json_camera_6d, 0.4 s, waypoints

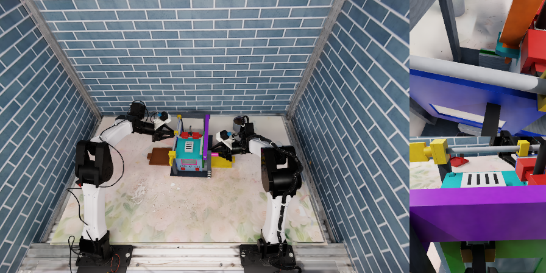R 34 65 906, -97 12 21, 4 -76 65, 12. L -165 -15 975, 86 19 47, 17 76 -63, 28. Camera 875, -2 -63 -78
{"right": {"position": [0.034, 0.065, 0.906], "rotation": [-0.237, -0.635, -0.735, 0.043, -0.763, 0.645], "gripper": 0.012}, "left": {"position": [-0.165, -0.015, 0.975], "rotation": [0.472, -0.623, -0.623, 0.174, 0.759, -0.627], "gripper": 0.028}}

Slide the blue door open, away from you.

{"right": {"position": [0.033, 0.074, 0.904], "rotation": [-0.256, -0.626, -0.736, 0.058, -0.770, 0.635], "gripper": 0.012}, "left": {"position": [-0.165, -0.015, 0.975], "rotation": [0.471, -0.623, -0.624, 0.174, 0.760, -0.627], "gripper": 0.029}}
